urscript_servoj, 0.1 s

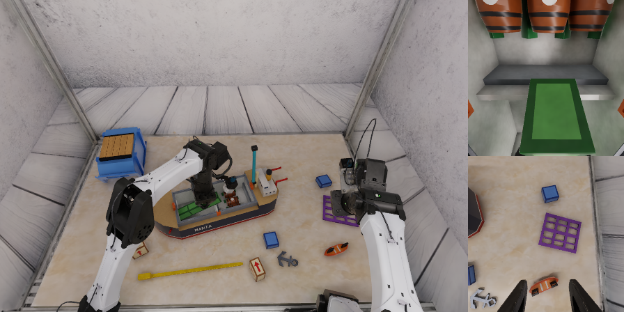R joints -13 61 60 -55 0 -14, 266 -370 202, 54 -13 -83, -4 -99 13, 45. L joints -37 132 120 -82 -2 36, 350 51 77, -4 7 -100, -96 -29 2, 26. Camera -136 -49 865, 66 -1 -75, -2 -100 -1
servoj([-0.2334, 1.0720, 1.0492, -0.9618, -0.0012, -0.2419]) # right
rq_move(131) # right
servoj([-0.6463, 2.3104, 2.0958, -1.4348, -0.0300, 0.6363]) # left
rq_move(184) # left

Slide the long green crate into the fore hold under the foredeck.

rq_move(128) # right
servoj([-0.6407, 2.3066, 2.0803, -1.4342, -0.0506, 0.6399]) # left
rq_move(214) # left
